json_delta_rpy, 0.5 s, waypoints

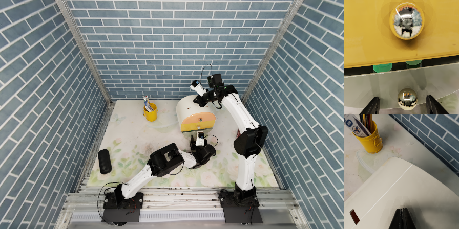R 495 -99 264, 46 51 -72, 75 -66 1, 0. L 363 -120 54, 98 3 -19, 2 -100 -3, 55. Camera -128 59 881, 64 -2 -77, -1 -100 1

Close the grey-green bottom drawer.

{"right": {"position": {"x": -5.5, "y": -4.1, "z": -18.6}, "rotation": {"roll": -0.9, "pitch": 3.5, "yaw": 0.0}}, "left": {"position": {"x": 11.3, "y": -1.4, "z": 1.8}, "rotation": {"roll": -0.9, "pitch": -0.3, "yaw": 0.2}, "grip": 0.63}}
